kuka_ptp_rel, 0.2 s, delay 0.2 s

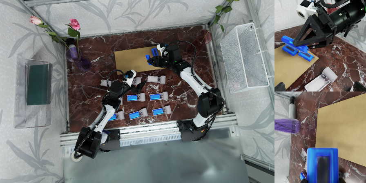R joints 18 111 80 -14 -38 38, 446 -54 160, 34 76 -56, 9 -62 -78, 37. L joints -28 84 40 29 28 -8, 335 32 206, 52 -82 -23, -78 -57 27, 86. Camera 108 72 1103, 16 -2 -99, -11 -99 0

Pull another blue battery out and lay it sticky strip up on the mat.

R: PTP_REL {A1 1.79, A2 1.65, A3 1.91, A4 -2.25, A5 7.64, A6 -3.65}
R: GRIP(0.0)
L: PTP_REL {A1 -5.49, A2 -0.68, A3 3.52, A4 -10.30, A5 -7.91, A6 -5.12}
L: GRIP(86.3)
